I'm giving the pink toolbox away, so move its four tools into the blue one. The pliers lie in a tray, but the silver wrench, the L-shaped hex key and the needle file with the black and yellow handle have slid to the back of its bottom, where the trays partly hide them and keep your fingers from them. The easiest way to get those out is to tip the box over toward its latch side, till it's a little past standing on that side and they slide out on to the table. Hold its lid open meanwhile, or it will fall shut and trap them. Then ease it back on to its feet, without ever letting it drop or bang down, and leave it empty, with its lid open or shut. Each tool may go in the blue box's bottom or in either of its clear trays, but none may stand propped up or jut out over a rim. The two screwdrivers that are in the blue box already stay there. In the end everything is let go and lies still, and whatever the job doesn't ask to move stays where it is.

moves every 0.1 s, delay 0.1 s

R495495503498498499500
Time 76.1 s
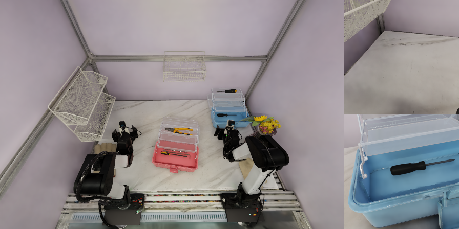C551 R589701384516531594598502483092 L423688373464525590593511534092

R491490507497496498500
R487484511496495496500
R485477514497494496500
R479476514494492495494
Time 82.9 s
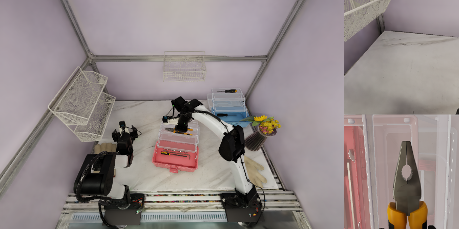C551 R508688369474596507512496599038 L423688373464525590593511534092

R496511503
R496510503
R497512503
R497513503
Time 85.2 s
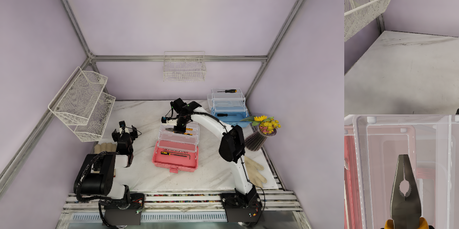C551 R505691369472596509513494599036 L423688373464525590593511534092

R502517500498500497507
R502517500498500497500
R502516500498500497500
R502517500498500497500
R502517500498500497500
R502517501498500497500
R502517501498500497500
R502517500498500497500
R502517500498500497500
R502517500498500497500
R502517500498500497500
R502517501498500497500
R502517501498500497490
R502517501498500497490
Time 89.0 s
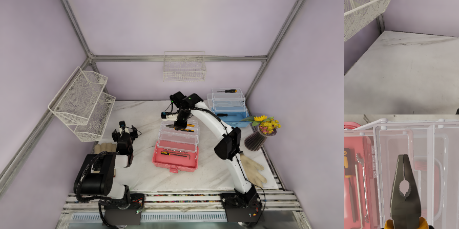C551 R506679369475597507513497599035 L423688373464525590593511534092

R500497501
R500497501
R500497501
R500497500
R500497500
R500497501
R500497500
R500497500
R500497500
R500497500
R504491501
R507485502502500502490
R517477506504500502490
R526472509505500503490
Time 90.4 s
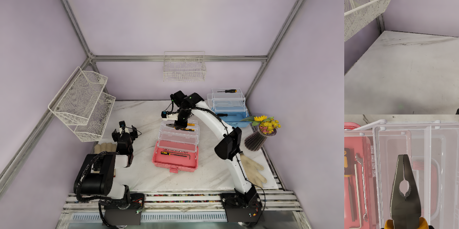C551 R507677369474596508513495599035 L423688373464525590593511534092

R534476514506499501490
R539485517506498499490
R539496519505496497490
R537504521505495496490
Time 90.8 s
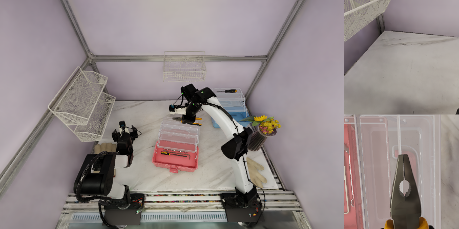C551 R518669375472595515514488598035 L423688373464525590593511534092

R536505523506495497490
R535503524507495497490
R535500524508495498490
R535498525509495498490
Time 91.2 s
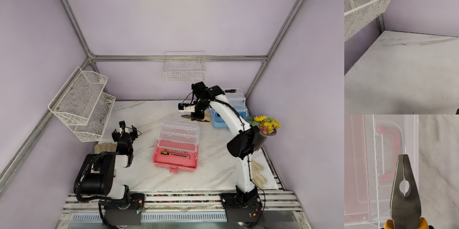C551 R531670382475595519511484598035 L423688373464525590593511534092

R535500524509495498490
R536501525508495498490
R536503525508495498490
R536503525508495498490
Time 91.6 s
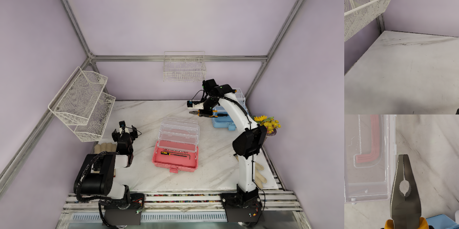C551 R544670389477594525509476597035 L423688373464525590593511534092

R535505523507495499490
R534504523507495499490
R533503523507495500490
R532504523506495501490
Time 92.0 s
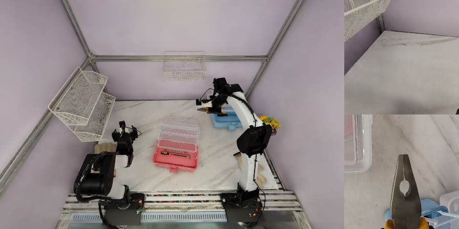C551 R556671395479593530506470595035 L423688373464525590593511534092

R532507523505495501490
R532509523505495501490
R531512525505495501490
R531515528505495501490
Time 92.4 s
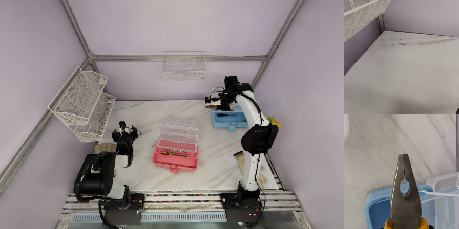C551 R572670401480591537505463593035 L423688373464525590593511534092

R531518530504495501490
R531520530503495502490
R530520528503495502490
R526519524503495502490
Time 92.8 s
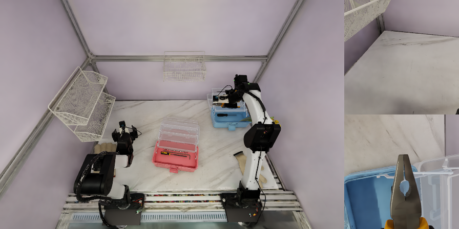C551 R584671408480589542503458591035 L423688373464525590593511534092

R519518520502495502490
R513516518502496502490
R509516516501496503490
R507517514500497503490
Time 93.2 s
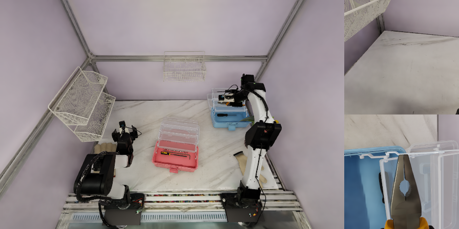C551 R593672413480587545501455589035 L423688373464525590593511534092

R507517513499497503490
R506518510498498503490
R503519507497498503490
R502520505497498503490
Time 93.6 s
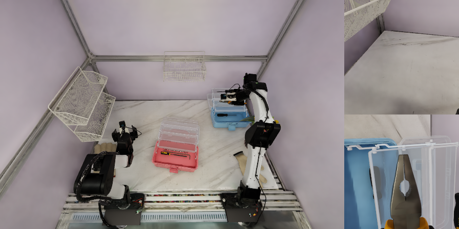C551 R597672416480586547500452588035 L423688373464525590593511534092

R502519506497498503490
R504519508498498503490
R503519507498498503490
R500520505497499503490
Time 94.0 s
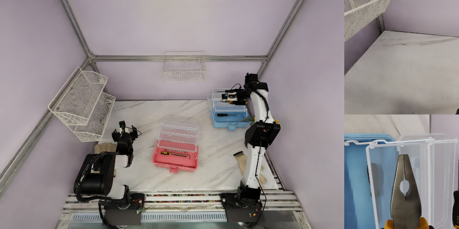C551 R598672417480586548499451587035 L423688373464525590593511534092

R498519504497499503490
R496519504497499504490
R496519504497498504490
R496519504496499504490
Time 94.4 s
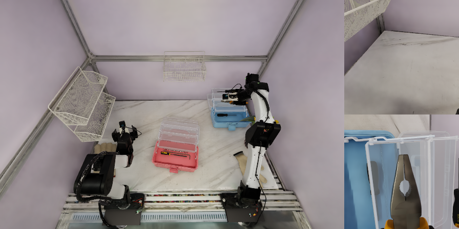C551 R599672417480586548499451587035 L423688373464525590593511534092

R497518504497499503490
R498513503498499502490
R499503501
R499497501
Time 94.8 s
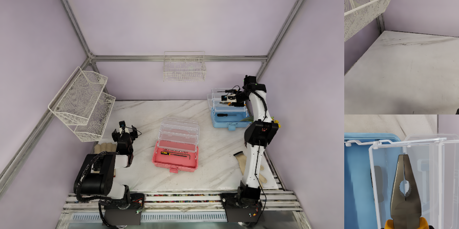C551 R598677418477587544499454589035 L423688373464525590593511534092

R500498500
R501498500
R501498500
R501498500
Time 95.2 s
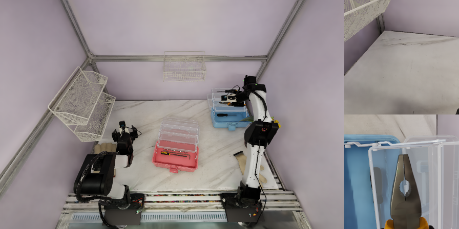C551 R598677418476586545499454589035 L423688373464525590593511534092

R500497499
R500498499
R500498500
R500497500
R500496500
R500496500
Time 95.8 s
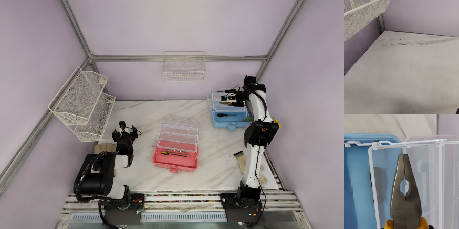C551 R598678418476586545499454589035 L423688373464525590593511534092

R501501503
R503506506
R505517512
R508528517
R509539521500500500490
R509543521
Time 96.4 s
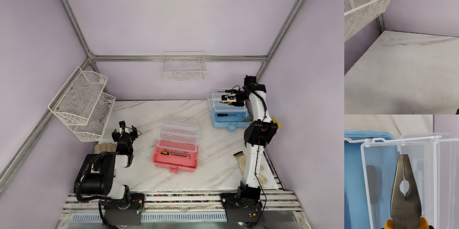C551 R599679421477586546499452588035 L423688373464525590593511534092

R506533516
R503528513
R501522512
R500518511
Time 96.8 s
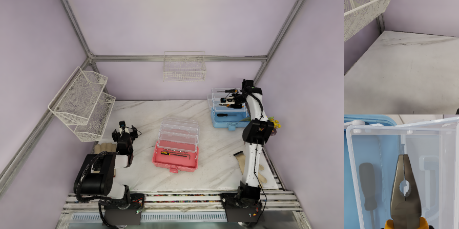C551 R602688425477586545499453588035 L423688373464525590593511534092

R499523509
R498527506
R497529505
R497528503497500501490
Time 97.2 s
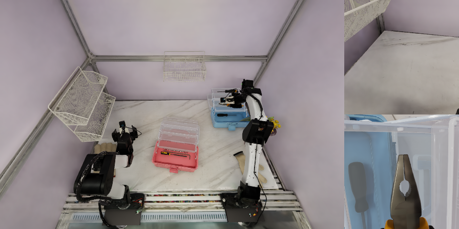C551 R602690427478585548498451587035 L423688373464525590593511534092

R497526504
R497525504
R497524504
R497525503
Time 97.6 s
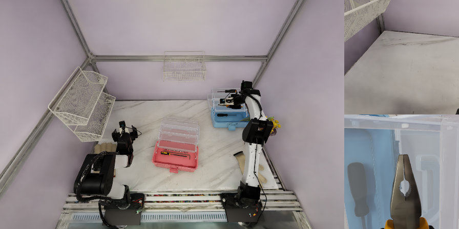C551 R602692428478585548498451587035 L423688373464525590593511534092

R497524502497500501490
R497520501497500501490
R497518502497500501514
R497517501497500501512
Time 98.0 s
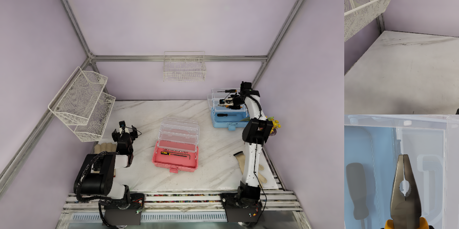C551 R602694428478585548498451587036 L423688373464525590593511534092

R497517501497500501509
R497517499496500500500
R497515498496501500500
R498510497497501500500
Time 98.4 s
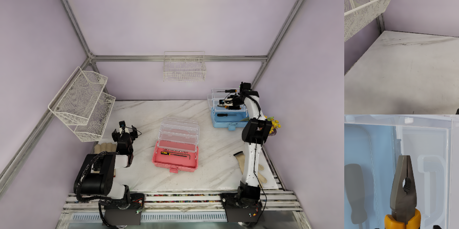C551 R602696429477585548498451587047 L423688373464525590593511534092

R498506497
R499506497
R501506496
R501506496
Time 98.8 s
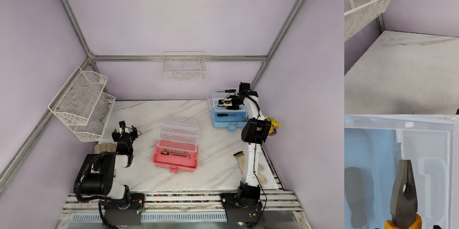C551 R601697429477585548499451587047 L423688373464525590593511534092

R501506496
R501506496
R501506496
R501506496
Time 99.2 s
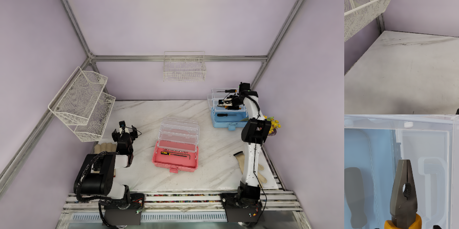C551 R601697429477585548499451587047 L423688373464525590593511534092

R501506496
R501506496
R501506496
R501506496
R501506496
R501499496499500499500
R501493496500500499500
R500479496503500499500
R500466496506500499500
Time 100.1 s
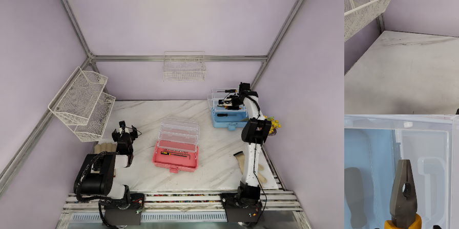C551 R601697429477585548499450587047 L423688373464525590593511534092

R500452496508500499500
R500438498512500498500
R498426500514500499500
R497417501517500499500
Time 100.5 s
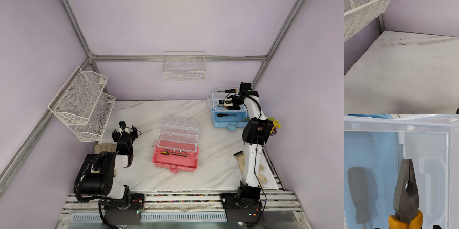C551 R601694427477585548499450587047 L423688373464525590593511534092

R497426503516499499500
R491427500515499501500
R486427498514499503500
R477425493513499506500
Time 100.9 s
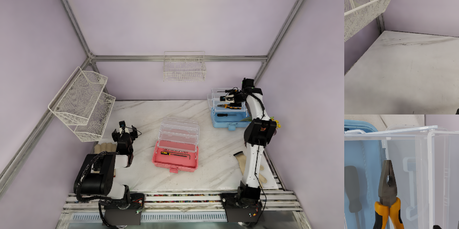C551 R600683427478582553499445584047 L423688373464525590593511534092

R480431495512499505500
R476430492512498507500
R472436489510498509500
R466438485508498511500
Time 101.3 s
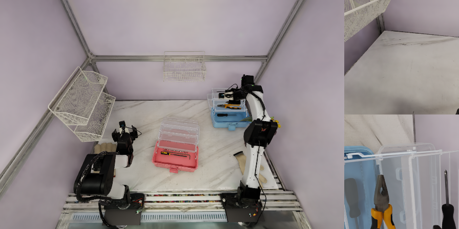C551 R594675425475579556502443582047 L423688373464525590593511534092

R460440481507498512495
R457444479505498513495
R457449477504498514500
R458452478503498514500
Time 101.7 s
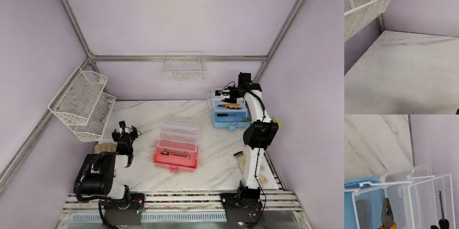C551 R582667421467577554506444583042 L423688373464525590593511534092

R459455477503498515500
R459455477503498515500
R459456476503498515495
R459455477504498515495
